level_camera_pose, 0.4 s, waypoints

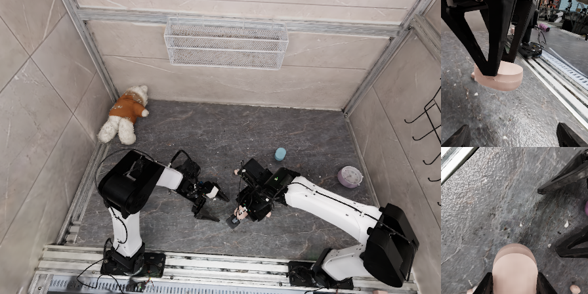R 101 766 251, -31 95 -1, -64 -20 74, 40. L 24 802 267, 88 15 -46, -45 -9 -89, 79. Camera 869, 2 83 55, 100 -3 0
R525691313469595499436480574040 L506700317588515454455491411079

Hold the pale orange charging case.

R519688310460591493418467547035 L509697314588510453454492412080
